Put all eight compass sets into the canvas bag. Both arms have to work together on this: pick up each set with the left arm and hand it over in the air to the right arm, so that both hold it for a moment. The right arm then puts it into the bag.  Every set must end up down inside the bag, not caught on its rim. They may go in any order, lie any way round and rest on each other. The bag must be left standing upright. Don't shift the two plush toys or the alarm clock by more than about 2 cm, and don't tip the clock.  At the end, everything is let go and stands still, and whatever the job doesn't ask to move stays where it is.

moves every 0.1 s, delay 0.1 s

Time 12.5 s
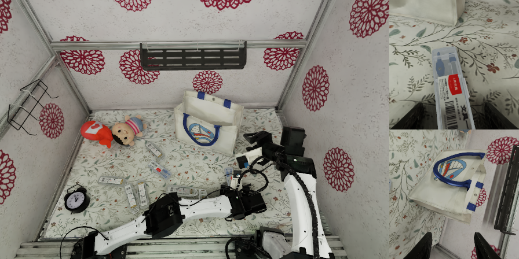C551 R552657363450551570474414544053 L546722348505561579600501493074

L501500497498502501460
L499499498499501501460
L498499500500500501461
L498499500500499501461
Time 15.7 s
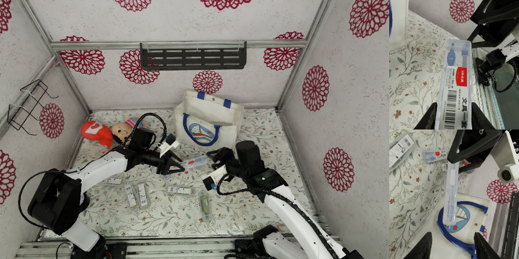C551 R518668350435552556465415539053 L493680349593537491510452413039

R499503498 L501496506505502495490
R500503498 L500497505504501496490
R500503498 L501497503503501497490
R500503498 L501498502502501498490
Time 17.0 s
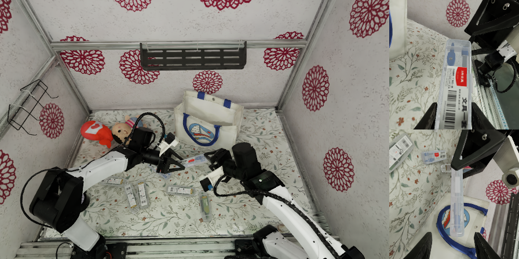C551 R515670350436551557465414538053 L493679351594532490506456410039

R485514524501504500500
R488508520502503501500
R493500512503502501500
R496498507
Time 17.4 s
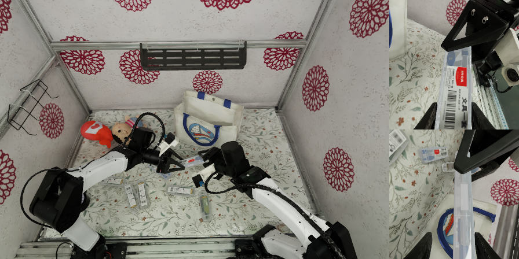C551 R510675356438553558465415540053 L493679351594532490506456411039

R498499504501501500460
R499500503500500500460
R499501502500500500477
R500503501499500500494
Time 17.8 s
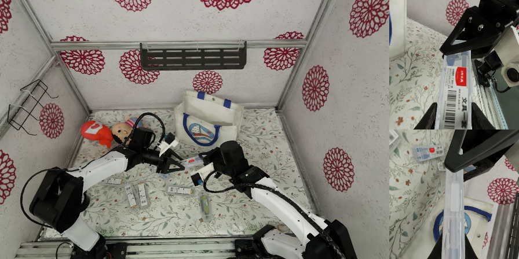C551 R509674357438551560467414538017 L493679350594532490506455411039

R500503501499500500494
R500502501499500499494
R500502501499500499504
R501502500
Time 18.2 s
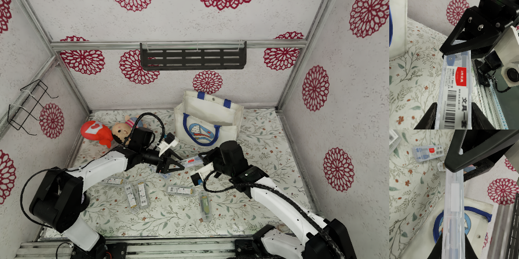C551 R509674357437550560467414538017 L493679351594532490506455411039

L501498501
L501498501
L501498501501500500529
L501498501501500500529
L501498501501500500526
R499494501
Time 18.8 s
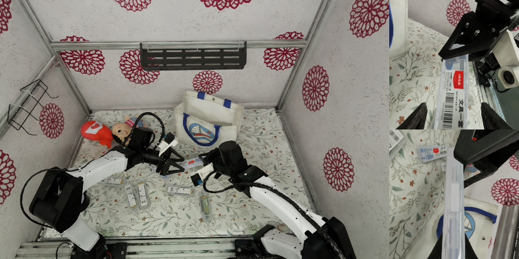C551 R509677357439554558465416541017 L493678351594532490506456411066

R498490502504500502500
R498490502504500502500
R498490502504500502500
R498490502503499502500 L491504499497499501500
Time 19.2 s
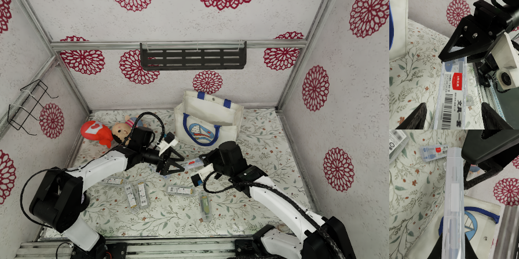C551 R510677357439554558465416541017 L493678351594532491506456411066

R498491501503499502500 L482506498495499501500
R500485508500501503500 L460520493490493506500
R501480514498503505500 L440532487487488510500
R505465531491508509500 L448544478497494522500
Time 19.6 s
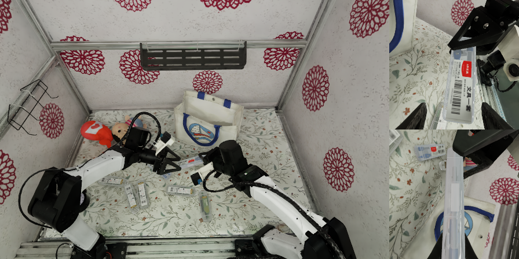C551 R509673359438551560466414539017 L486681352594535494513452413066

R509460543484512512500 L466549474510503534500
R513459554477515514500 L489550474520516541500
R514462555473515516500 L499549475524525544500
R515477554470515516500 L502542480526530542500
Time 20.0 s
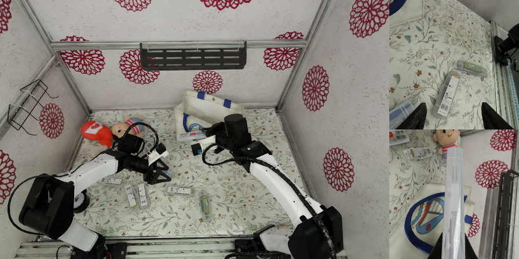C551 R512652376441546566483413546017 L478693347580560497523465409066

R516491553467514515500 L500544484524531540500
R516511551465514513500 L494540486517526534500
R516523551464515512500 L491533488512521528500
R516543547463515509500 L489522492507513520500
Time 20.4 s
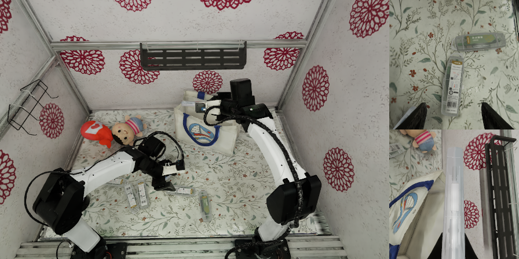C551 R518640399445550567505422562017 L483703343554584495501494400066

R516556544463515507500 L489514494504508513500
R514575535463515502500 L490510494501504508500
R513587527463515498500 L492508494499502506500
R510592514465514494500 L494507493498502505500
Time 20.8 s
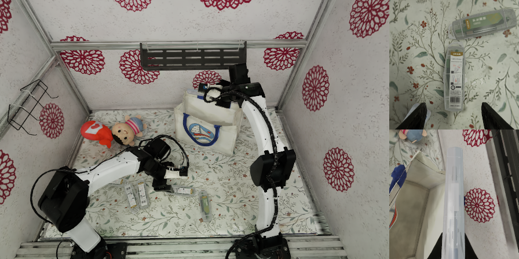C551 R521649418451563561519440578017 L482705343544590498493501400066

R510590505468513491500 L494506492497502504500
R510584494471511489500 L496505493497501503500
R510576489474509488500 L497504495498501502500
R509572483476508487500 L499503497
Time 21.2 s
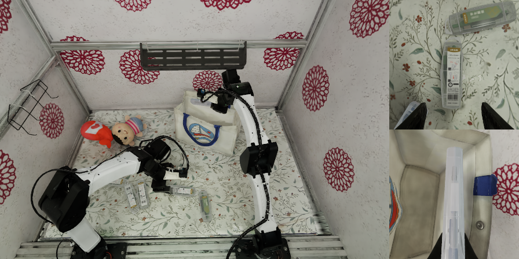C551 R525671424463579549525457587017 L480706341541591496492499400066

R510571481477508485500 L500502498
R515570479477508483500
R520570480478507482500
R523566480479507482500
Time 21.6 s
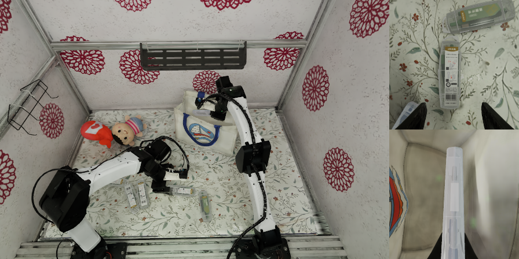C551 R527686422477589539526467591017 L480707341541591495492498400066

R524557478481506483500
R519546479484504486500
R515540481485503489500
R509530483488502492500
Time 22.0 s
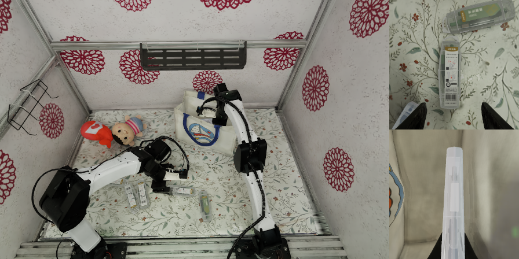C551 R533696419491595531526472592017 L480707341541591495492498400066

R505525485489501495500
R503523485490501496500
R502523485490501497500
R502523486490501497500
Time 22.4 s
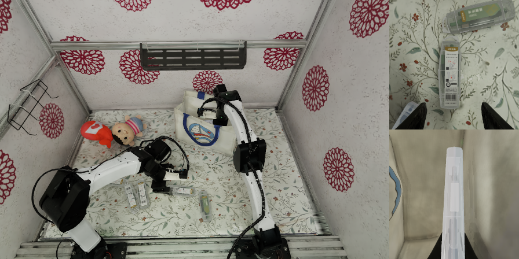C551 R534698419495595530526472593017 L480707341541591495492498400066

R502522486490501498500
R501519488492501498500
R501514492494501499500
R501508494496500499500
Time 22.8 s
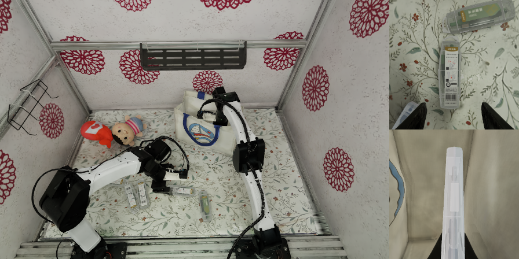C551 R534702417497597524526477594017 L480707341541591495492498400066

R500502498
hold
R500497501
R500498501
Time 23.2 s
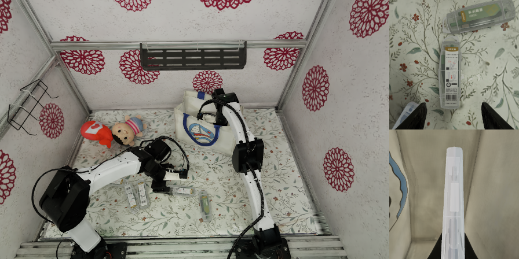C551 R534704416497598522526480594017 L480707341541591495492499400066

hold
hold
hold
hold
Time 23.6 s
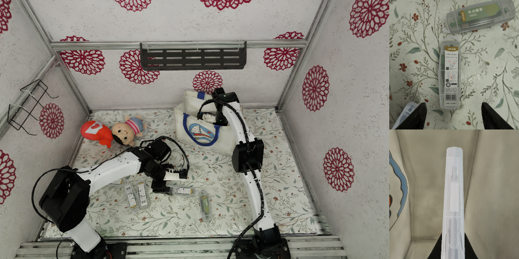C551 R534703416497597522526479594017 L480707341541591495492499400066

hold
hold
hold
hold
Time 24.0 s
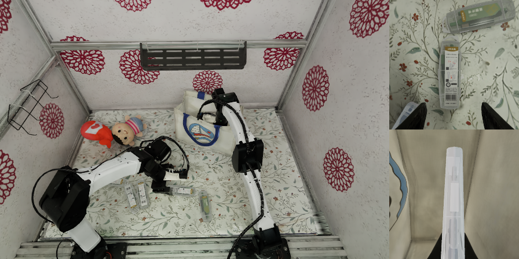C551 R534703416497598522526480594017 L480707341541591495492499400066

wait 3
R500500500500500500519 L500508503
R500500500500500500519 L501516505500501500500
R500500500500500500513 L501526505
L500531505
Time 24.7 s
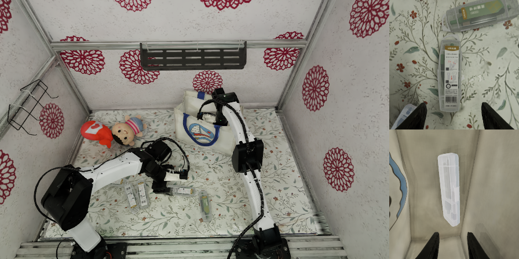C551 R534703416497598522526479594035 L480710341540591494492498400066

R495492502503500504500 L501528505
R490484505505499508500 L502522507502501498500
R483468508509498513500 L503515508503501497500
R477446513515497518500 L503510507503501497500
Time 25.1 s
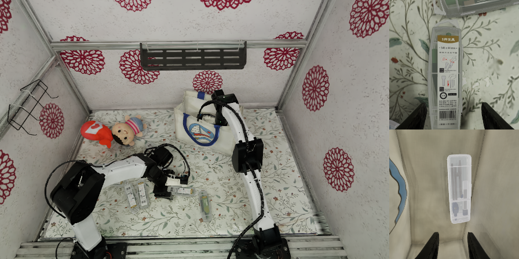C551 R533706416495598520526482595036 L480720340539592492491496401066

R476432513517495520500 L502505505502501498500
R475425510518494520500 L502501505
R478425508518492518500 L502500504
R483427505518492517500 L501499503
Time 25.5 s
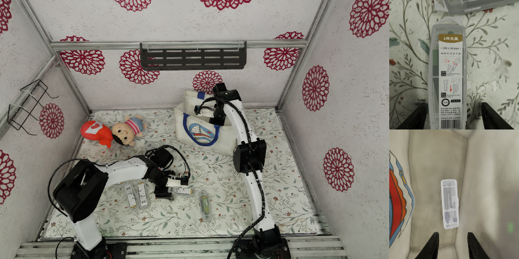C551 R526693419480593531525474593036 L480722341540592494490497400066

R489423501520490515500 L501499503
R494419498522489513500 L500498503
R499413487525486510500 L501499502
R501411478528483507500 L501498502
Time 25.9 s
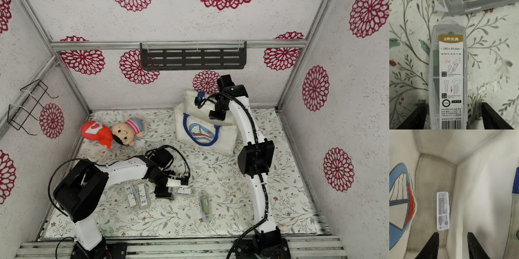C551 R524676418466585541521464591036 L480722341540592494490498401066

R504422462528482503516 L501498502500500499460
R506428455529481500516 L501498502500500499460
R507446448529482497508 L501498502500500499460
R508458447530483495500 L500498502500500499460
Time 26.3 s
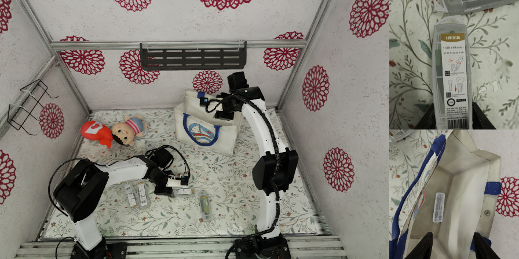C551 R526658404458575550507447585051 L480722341540591494489498401040

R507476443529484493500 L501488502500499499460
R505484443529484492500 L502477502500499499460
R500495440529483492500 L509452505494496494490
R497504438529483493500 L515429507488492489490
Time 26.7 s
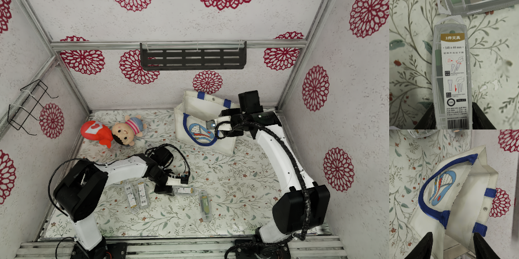C551 R530656382455568558490431572051 L481720342540591493490497401040

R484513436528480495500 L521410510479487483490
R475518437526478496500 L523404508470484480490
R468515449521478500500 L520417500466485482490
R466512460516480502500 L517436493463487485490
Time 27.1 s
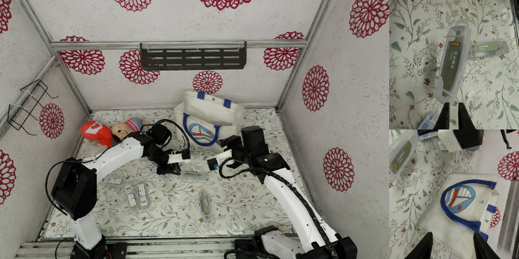C551 R526666358446560560471420553051 L489692353558581489500487401005

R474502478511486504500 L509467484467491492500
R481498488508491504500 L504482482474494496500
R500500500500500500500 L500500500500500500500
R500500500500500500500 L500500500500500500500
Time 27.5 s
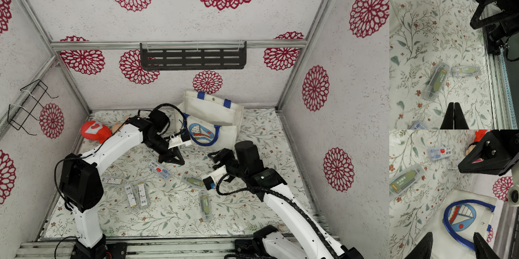C551 R519671350438556555464417544051 L492680353568570477505464407000

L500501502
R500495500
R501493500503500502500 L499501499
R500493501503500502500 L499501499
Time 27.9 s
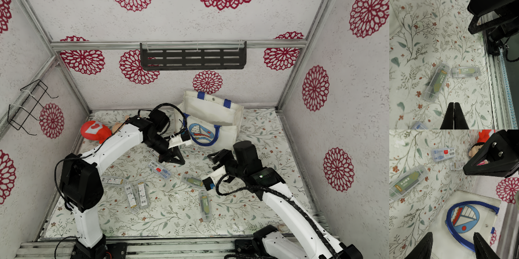C551 R519673350439558554463419546051 L493680353568570477504465406000

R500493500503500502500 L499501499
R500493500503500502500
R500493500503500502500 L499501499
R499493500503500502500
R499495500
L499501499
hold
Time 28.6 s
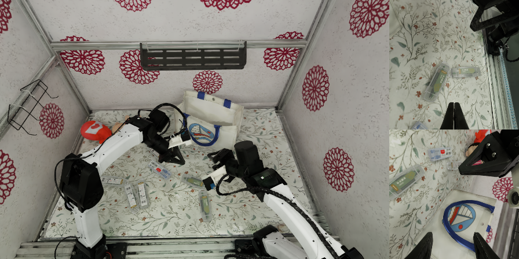C551 R519670350438556555464417543051 L493680353568570477504465406000

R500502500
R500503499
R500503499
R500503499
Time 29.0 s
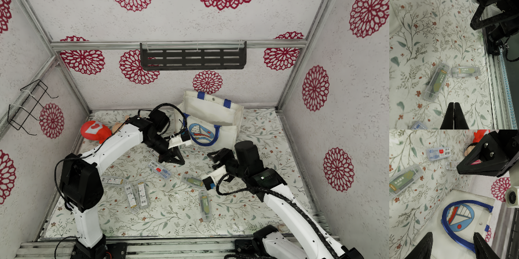C551 R519670350438555556464417543051 L493680353568570477505465406000

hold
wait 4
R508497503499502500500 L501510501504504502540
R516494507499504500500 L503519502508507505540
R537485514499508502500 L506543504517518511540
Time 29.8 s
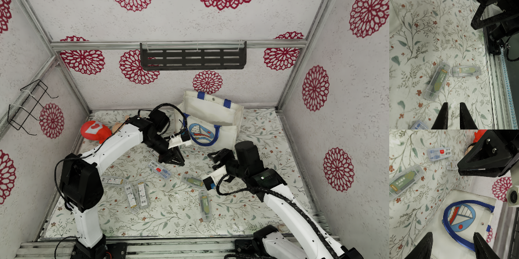C551 R520671351438556556465417544051 L492681354567571478505466406025

R551476519499511503500 L510566506525527516530
R561468521502511502500 L512574506527532518522
R560468519503507501500 L510570508528533517508
R548477513503501498500 L505548510523525512500
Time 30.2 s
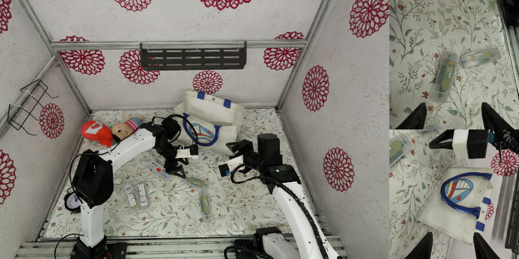C551 R539664359448553567477416549051 L495698353550584478486482403066

R537484509504497496500 L502530511518519508500
R518490502503494495500 L500516509512511504500
R506493498503493496500 L501509506507507502500
R499496497502494497500 L502507503504505501500
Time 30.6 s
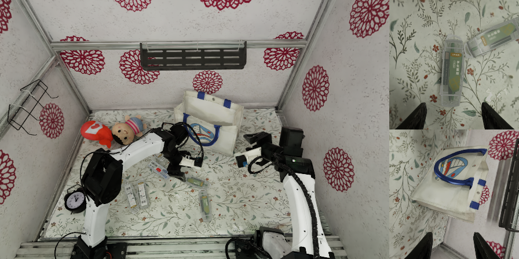C551 R552659363451551571477414546051 L495707355539591484471496404066

R498497498501496498500 L502506501502504501500
R499497499 L503506500501503500500
R499497499 L503506500
R499497499 L503505499
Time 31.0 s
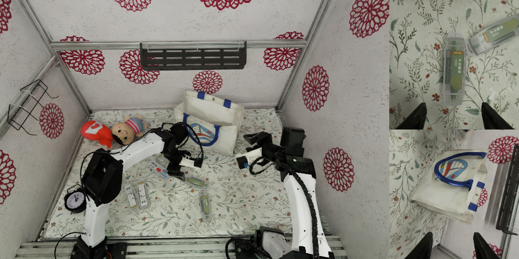C551 R552658363450551570474414544051 L495707356538591485469498405066

R500498500 L502503499
L501502499
hold
hold
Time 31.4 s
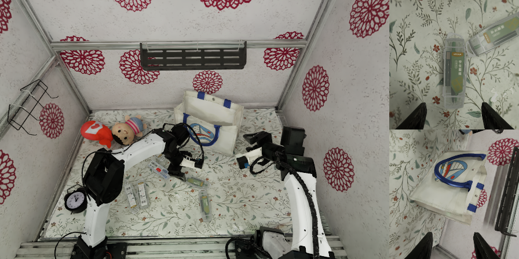C551 R552658363449551569473414544051 L496708356538591485467498406066

hold
hold
L500508498
L501515497500501500500
L501524498
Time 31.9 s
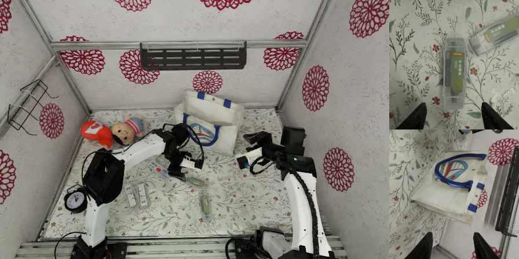C551 R552658363449552569473414544051 L496709355538591485467498406066

L502529499
L503526502
L503521504
L504513505
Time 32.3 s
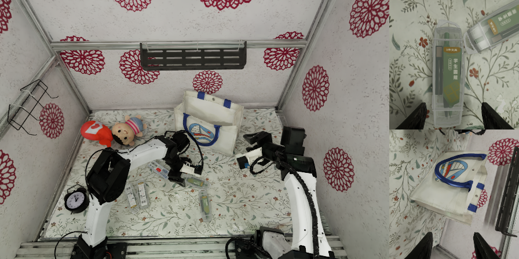C551 R552658363449552569473414544051 L495719354537591483467495406066

L504509504
L503505504
L502502503
L501500502
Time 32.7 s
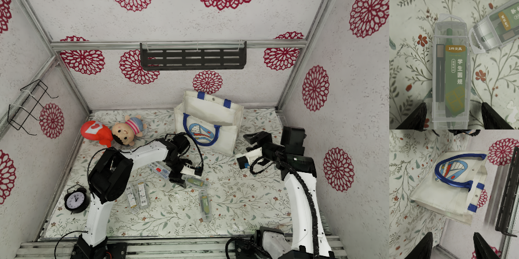C551 R552658363449552569473414544051 L496722354538591484467497406066

hold
hold
hold
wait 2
R496501499499500501500 L500500500500500500460
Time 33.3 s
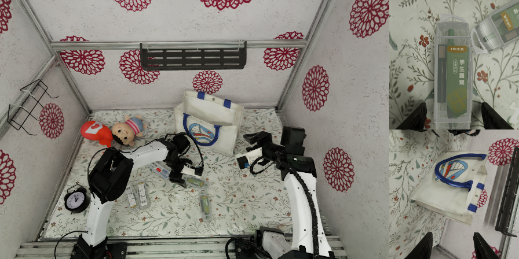C551 R552658363449552569473414544051 L496722355538591484466498406066

R492502497498500502500 L500500500500500500460
R480506493497499504500 L500500500500500500460
R470510490496498504500 L500500500500500500460
R460516485496497503500 L500489500499500500460
